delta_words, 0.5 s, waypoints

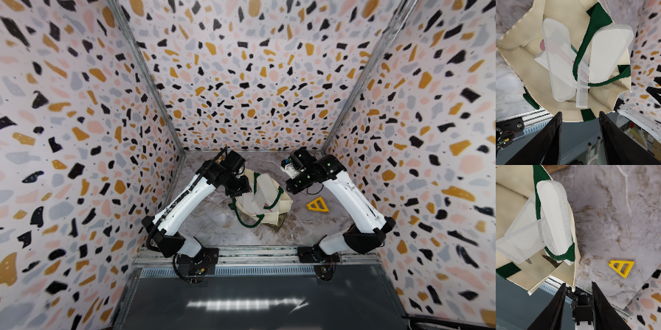R 208 595 360, -15 96 25, 85 0 52, 36. L -4 602 342, 47 87 15, 87 -48 6, 48. Camera 885, 1 77 64, 100 -1 0

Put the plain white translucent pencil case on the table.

R left 7 down 67 away 3 tipnear 7 cw 1 tipright 5 close 1 L right 50 down 80 away 15 cw 1 close 1
